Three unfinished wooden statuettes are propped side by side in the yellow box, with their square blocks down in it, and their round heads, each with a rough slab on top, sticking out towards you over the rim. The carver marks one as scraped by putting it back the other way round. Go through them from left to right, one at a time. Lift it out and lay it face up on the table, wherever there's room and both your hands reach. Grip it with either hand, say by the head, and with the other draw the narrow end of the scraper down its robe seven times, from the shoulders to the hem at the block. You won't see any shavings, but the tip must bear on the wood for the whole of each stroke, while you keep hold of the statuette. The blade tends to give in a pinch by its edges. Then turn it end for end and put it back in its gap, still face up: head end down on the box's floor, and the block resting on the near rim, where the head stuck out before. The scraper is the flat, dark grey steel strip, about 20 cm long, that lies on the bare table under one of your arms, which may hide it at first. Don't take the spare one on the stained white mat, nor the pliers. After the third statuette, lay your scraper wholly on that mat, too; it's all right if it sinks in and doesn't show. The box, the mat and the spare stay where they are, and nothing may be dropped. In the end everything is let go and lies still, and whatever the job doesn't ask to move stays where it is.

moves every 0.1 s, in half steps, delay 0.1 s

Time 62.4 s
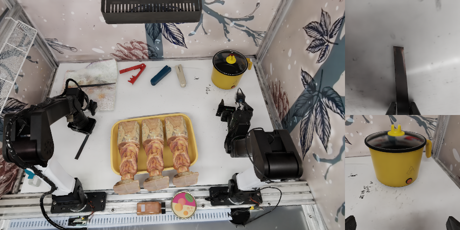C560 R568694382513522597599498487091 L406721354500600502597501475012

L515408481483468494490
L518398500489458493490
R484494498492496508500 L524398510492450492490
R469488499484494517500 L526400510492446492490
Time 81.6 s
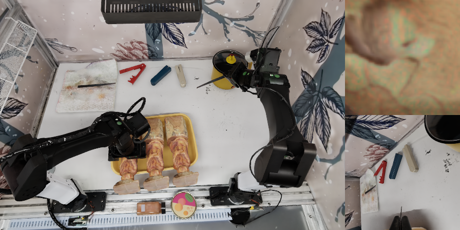C560 R552658390452558566568572486001 L459705320499600498599501512087

hold
hold
L500500500500500502460
L500500500500500502460
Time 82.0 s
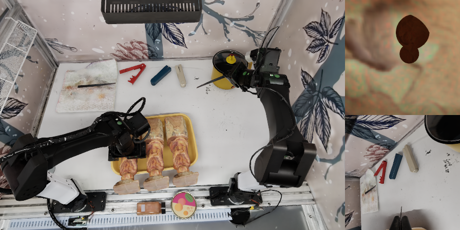C560 R552658390452558566568572486001 L459706320499600498599501512082

L502500500498500500460
L502500500500500500460
L502498500500500500460
L499478498498500501490
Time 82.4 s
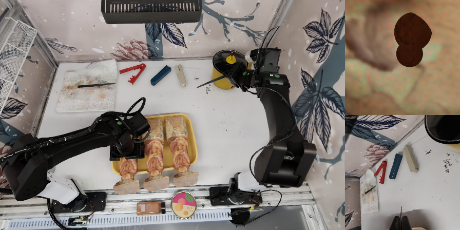C560 R552658390452558566568572486001 L459706320499600498599501512076

L495458495497500503490
L488422491498498508490
L482388488500498508490
L496368501512500501490
L511362513520500493490
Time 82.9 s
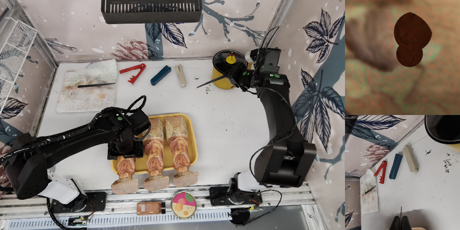C560 R552658390452558566568572486001 L458699319494600493599507512076

L507396512520500493490
L499426506518500494490
L490452500515498497490
L490458500513498497490
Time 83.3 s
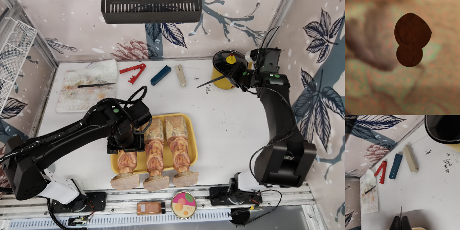C560 R552658390452558566568572486001 L460689321496600496599504511076

L495458505515498496490
L496458507516498494490
L498462508516498494490
L502470509512498495490
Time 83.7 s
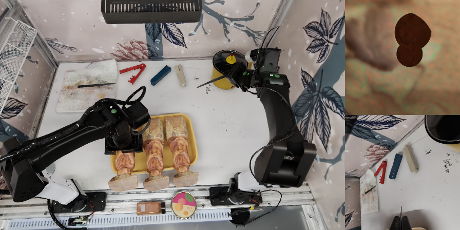C560 R552658390452558566568572486001 L459686320496600498599504512076

L504486507507500498490
L504498507
L503504505
L503504503
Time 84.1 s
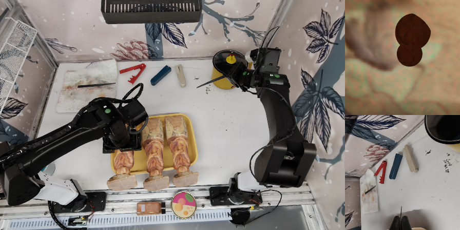C560 R552658390452558566568572486001 L459683320498600502599502513076

L503504503
L503504503
L503504503
L503504503
L503504503
L503504503
L501504502
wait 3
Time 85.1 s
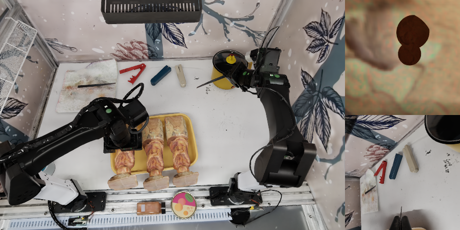C560 R552658390452558566568572486001 L460683321498600503599502513076

hold
L499496512502512499490
L499492529504524499490
L500490549507538496490
L503484571512546495490
L507486582514552493490
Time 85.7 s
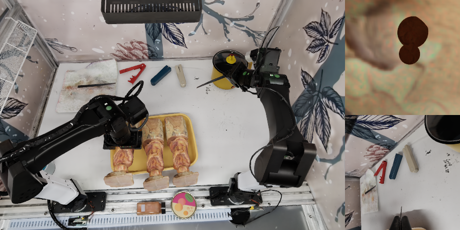C560 R552658390452558566568572486001 L459683324498600503600502501076

L512488587514556491490
L518494589515560489490
L520498589515562489490
L526500589513564487490
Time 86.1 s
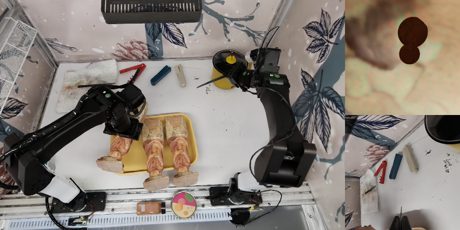C560 R552658390452558566568572486001 L459683336501600507597501477076

L534500590514564483490
L539502592515564481490
L542504590515566479490
L544504589514564477490
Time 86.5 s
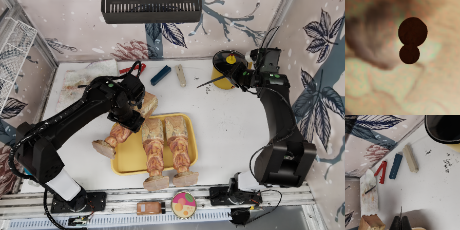C560 R552658390452558566568572486001 L460687348504600508587501450076

L544504589514562477490
L546504589512562474490
L547504587512562474490
L550506584513562472490
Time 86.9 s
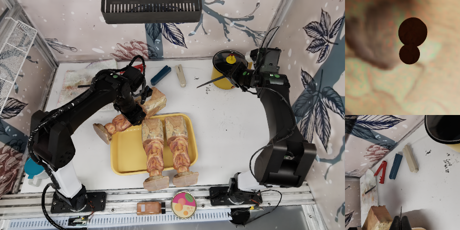C560 R552658390452558566568572486001 L462691360508599507569499428076

L549506580513560472490
L550508576511560470490
L550510574509560469490
L551512570510560467490
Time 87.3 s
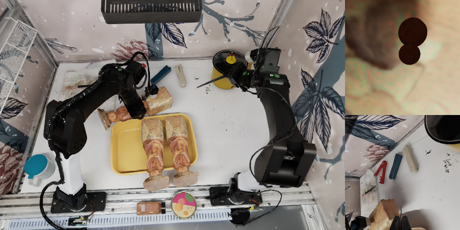C560 R552658390452558566568572486001 L464697370512599504547498412076

L552514566508560467490
L552516558508560467490
L551516552506560466490
L550518547504558468490
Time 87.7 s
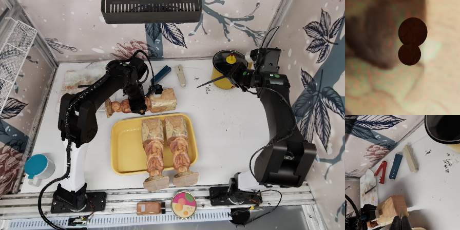C560 R552658390452558566568572486001 L467705381517599502522498402076

L549516543502554467490
L545504527501540469490
L540500514499530469490
L537494507499522469490
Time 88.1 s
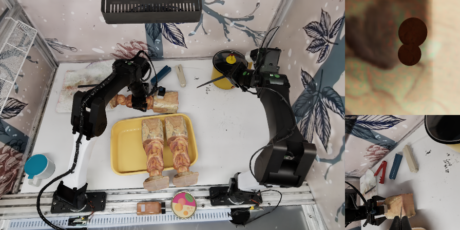C560 R552658390452558566568572486001 L469713389519598499499500400076

L540492512499516469490
L538494511497512470490
L537494507496510472490
L533498500494506474490
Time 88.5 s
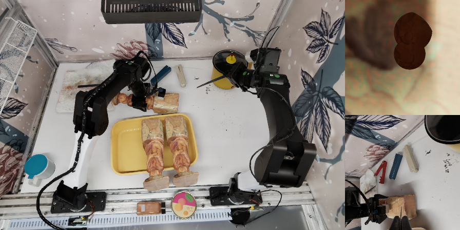C560 R552658390452558566568572486001 L470715391522598499491501400076

L528502494493502478490
L528506494493502478490
L527512492493500480490
L527516492493500480490
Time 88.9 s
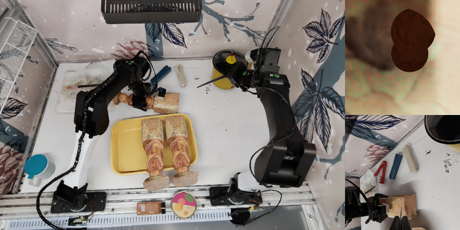C560 R552658390452558566568572486001 L471715391523597499489501401076

L525514492491500479490
L525512492492500482490
L523510491492500482490
L523510491492500482490
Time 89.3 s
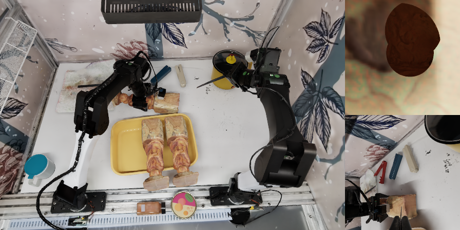C560 R552658390452558566568572486001 L471716391525597499489501401076

L523510491492500482490
L523510491492500482490
L523508491492500484490
L521504491493500486490
L517502488493500488490
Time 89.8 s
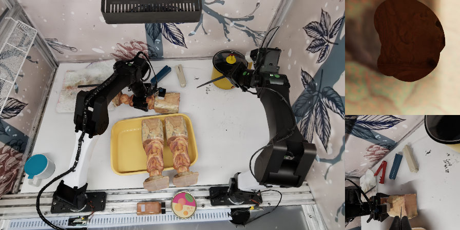C560 R552658390452558566568572486001 L472717392528596498489501401076

L513500487492500492490
L509498488493500494490
L506494491
L506494493
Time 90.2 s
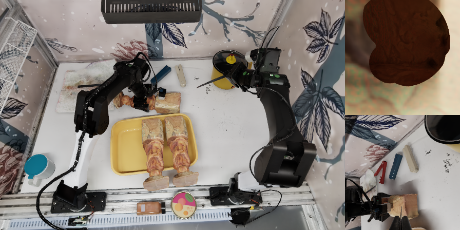C560 R552658390452558566568572486001 L473718392531595497489500401076

L506494493
L503494495
L501494496
L500494498
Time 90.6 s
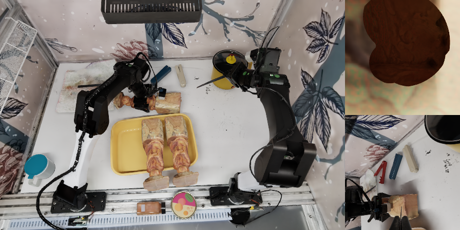C560 R552658390452558566568572486001 L474718391532595496490499401076

L500494498
L500494500
L500494502
L500494502
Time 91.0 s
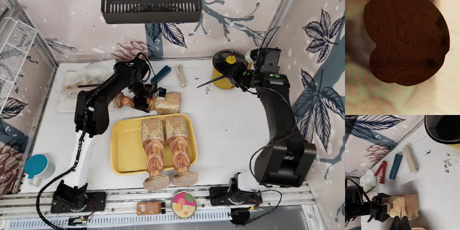C560 R552658390452558566568572486001 L474718390532595495490498401076

L499496504
L501496506
L501496506
L501496504
L501496504504500499515
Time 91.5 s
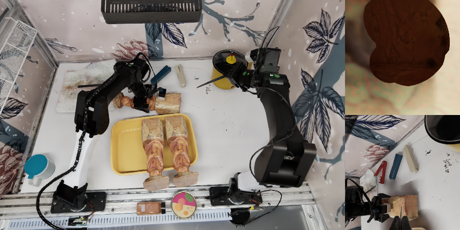C560 R552658390452558566568572486001 L474717390532595494490497401076

L501496506504500499515
L501496506504500499514
L491502504503500505500
L488508499502500509500
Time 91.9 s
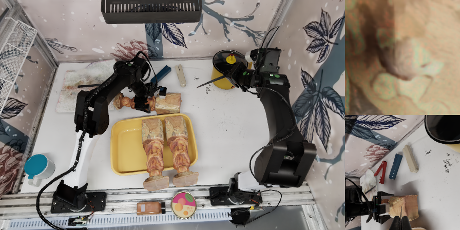C560 R552658390452558566568572486001 L475716391536593495490499401090

L486510497500500508500
L476496496500500510500
L466482494498500510500
L453460489497502512500
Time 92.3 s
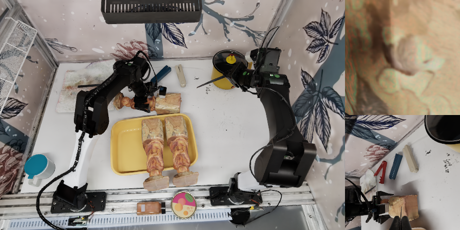C560 R552658390452558566568572486001 L475715391535594496490500401090

L439442487496502516500
L444450493497502514500
L433452496502500519500
L425458494504500528500
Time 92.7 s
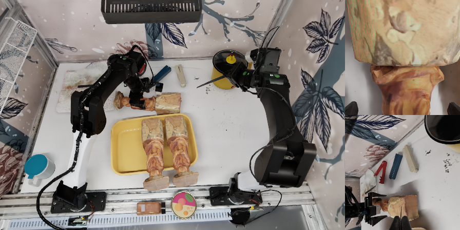C560 R552658390452558566568572486001 L470707392531595498490501401090

L423464494503500530500
L416456500508500533500
L409454503512500536500
L409456501512500536500
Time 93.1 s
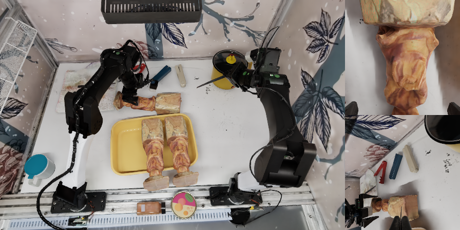C560 R552658390452558566568572486001 L461700392520598503490505401090

R477502503499502496500 L415454502511498531500
R453504505499502494500 L421456502509498529500
R426504507498500491500 L440476500502466519500
R414504508500500492500 L459490498498434508500
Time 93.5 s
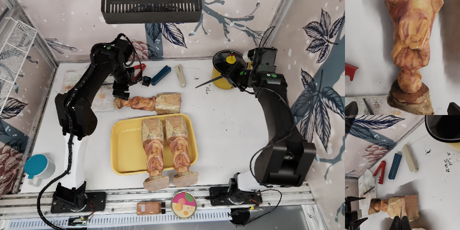C560 R548658390454559566569571485001 L451691393508599511491512401090

R424504508500502492500 L472500495494416501500
R427504511500504490500 L479506495493404496500
R427504513500504490500 L481508495493398494500
R418504515500502490500 L482508498494394492500
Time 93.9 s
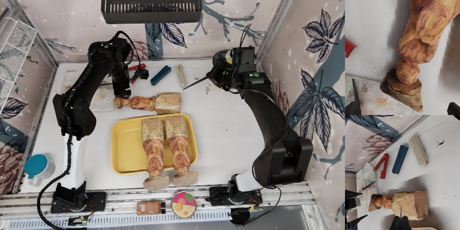C560 R534659390454562564573568487001 L449689393505599513526511404090

R443500513502504492500 L484508496495418495500
R445500513502506492500 L484508496493416494500
R439502514500506492500 L484508496493410494500
R421502514500504490500 L484508498494400492500
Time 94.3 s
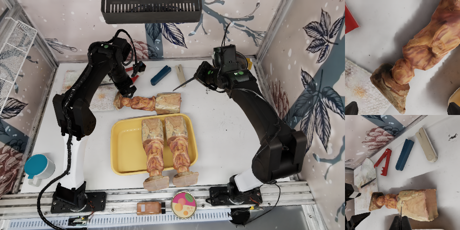C560 R522660390456564563575565488001 L449689393504599513563507423090

R411506511500500490500 L486508499494394492500
R416510508498502489500 L485508501494390490500
R421510510498502489500 L485508501494388490500
R449508506498504493500 L485508501495418495500
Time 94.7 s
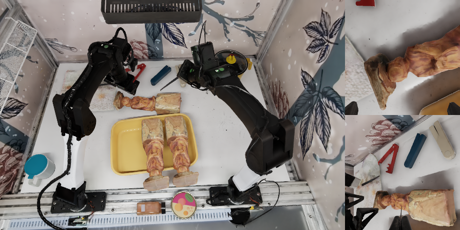C560 R507660392456565562578562491001 L449689393504599513592502460090

R449516506498504493500 L485508501495414495500
R443522505499504494500 L485508501494404492500
R433522506 L485508501494400492500
R422532506499500496500 L485508501494386490500
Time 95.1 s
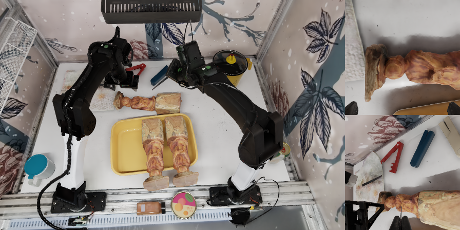C560 R497662393457566562580560491001 L449689393503599513600496501090

R425532511 L485510501492378490500
R441524515 L485512501494392492500
R446524512 L485512501494396492500
R452520511504504501500 L485514501494402492500
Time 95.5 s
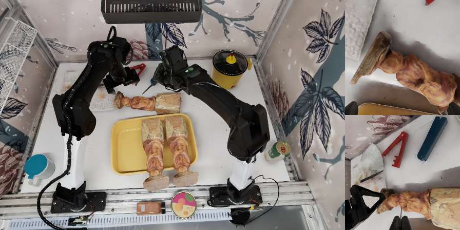C560 R486668393458568560581558491001 L449688393504599513586490550090

R454518511 L485514501493408494500
R459518509 L484516500493420496500
R469512507 L485514501494442499500
R476508506504502501500 L485514501494444499500
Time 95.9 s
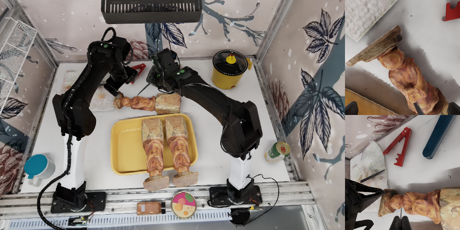C560 R480671394458568560581558491001 L449688393504599513559487580090

R476506506 L484514500494446499500
R476508505502500499500 L485514501494446499500
R473510502 L485514501494446499500
R475512502 L484514500494446499500
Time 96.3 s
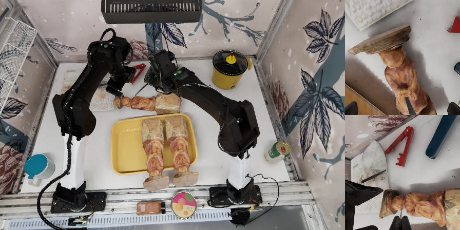C560 R477672394457567560580559491001 L449688393504599513538487592090

R477514501 L484514500494446499500
R482514500 L484514500494456501500
R485510501 L484514500496470501500
R489506502 L484514500495482503500
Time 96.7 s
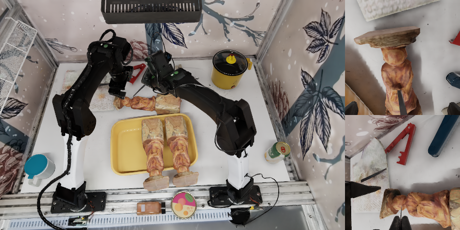C560 R475673394457568560581558491001 L449688393504599513517487598090

R491504502 L484516500495488505500
R491504502 L484516498495492505500
R491504502 L484516498495494505500
R491504502 L484516498495496505500
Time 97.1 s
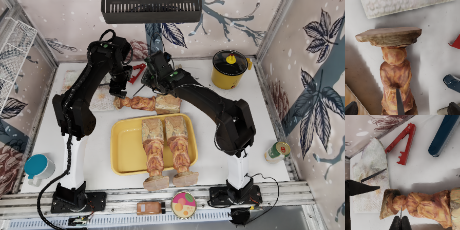C560 R475674394458568560581558491001 L449688394504599513512487598090

R494502501 L486516497495496505500
L491514496495498505500
L495514495495500505500
L497514495495500505500
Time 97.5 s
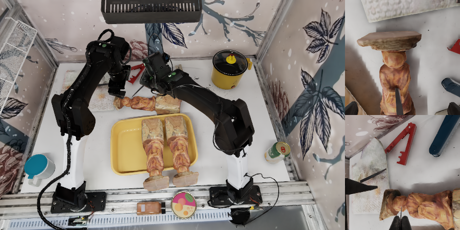C560 R474674394458568560581558491001 L447688394503599513510487599090

L499514498
L500512498
L504508501
hold
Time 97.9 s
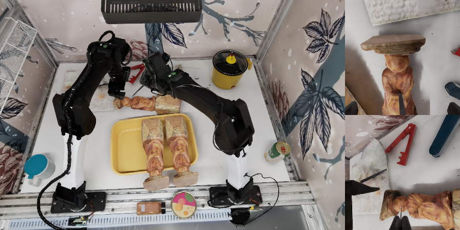C560 R474674394458568561581558491001 L446690393501599511510489599090

L504498501
L504496501
L504494501
L504494501
L503494503
L501496502
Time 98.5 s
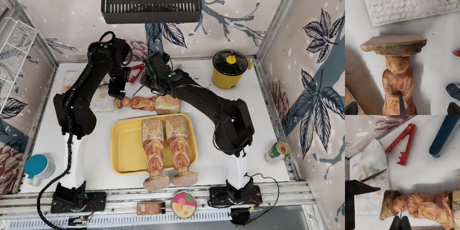C560 R474674394458568561581558491001 L446691393501599510510490599090

hold
hold
hold
R500502498500498500500 L502532500500500500488
